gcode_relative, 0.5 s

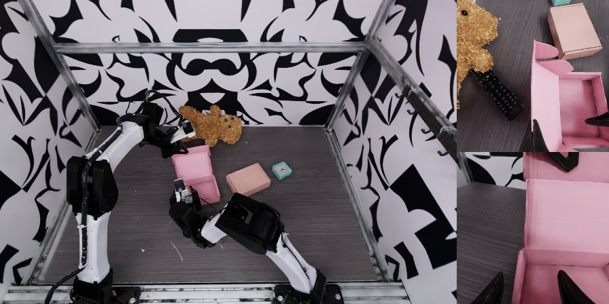R 352 104 60, 92 27 -27, 29 -96 4, 58. L 473 97 149, 15 -63 -76, -97 -25 1, 1. Camera -120 -52 878, 63 -2 -78, -1 -100 1

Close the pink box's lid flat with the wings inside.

T1 G91 G1 X-36.1 Y-34.0 Z-5.1 A-2.1 B5.4 C-1.1 S60.1
T2 G91 G1 X0.0 Y0.0 Z0.0 A0.0 B0.0 C0.0 S0.0
